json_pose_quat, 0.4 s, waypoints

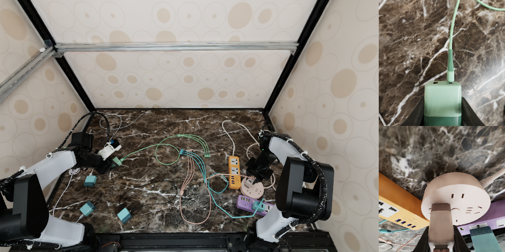R 236 -341 69, -19 17 -97, -70 -72 2, 26. L 319 297 69, 34 -33 -88, -67 -74 2, 40. Camera -60 -58 798, 64 -1 -77, -1 -100 0
{"right": {"position": [0.236, -0.341, 0.069], "rotation": [0.042, -0.918, 0.375, 0.123], "gripper": 0.026}, "left": {"position": [0.319, 0.297, 0.069], "rotation": [0.096, 0.905, -0.348, 0.226], "gripper": 0.040}}

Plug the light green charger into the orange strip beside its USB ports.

{"right": {"position": [0.236, -0.341, 0.058], "rotation": [0.040, -0.920, 0.371, 0.119], "gripper": 0.000}, "left": {"position": [0.319, 0.296, 0.082], "rotation": [0.094, 0.903, -0.349, 0.231], "gripper": 0.000}}
